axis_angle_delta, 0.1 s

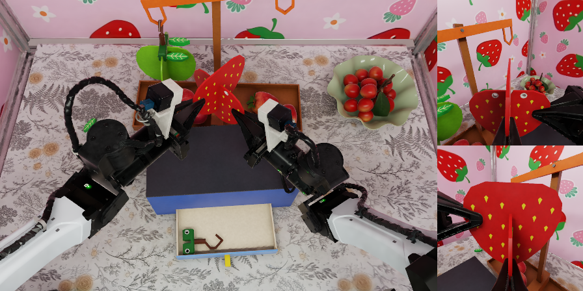R 355 -37 267, 69 71 12, 72 -70 1, 3. L 353 39 305, 71 -70 -3, -70 -71 -1, 3. Camera 5 -6 867, 43 1 -90, 0 -100 -1

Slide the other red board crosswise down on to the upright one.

right position: 0.1 -0.1 0.0; rotation: 0.43 0.11 -0.90 0.4; gripper: 0.0
left position: 0.1 0.0 -1.2; rotation: 0.17 0.99 0.00 1.0; gripper: 0.1
